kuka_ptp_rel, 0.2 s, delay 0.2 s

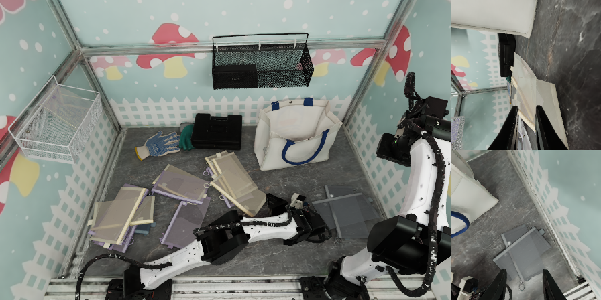R joints -28 88 104 -77 0 -1, 306 -464 304, 43 -22 -88, -46 -89 0, 37. L joints -74 157 133 -65 -73 -5, 301 -136 57, 91 30 -29, -24 -18 -95, 16. Camera -150 27 886, 64 0 -77, -1 -100 -1

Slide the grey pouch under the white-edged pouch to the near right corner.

R: GRIP(36.2)
L: PTP_REL {A1 0.73, A2 -1.44, A3 -1.78, A4 1.70, A5 2.54, A6 1.43}
L: GRIP(53.7)
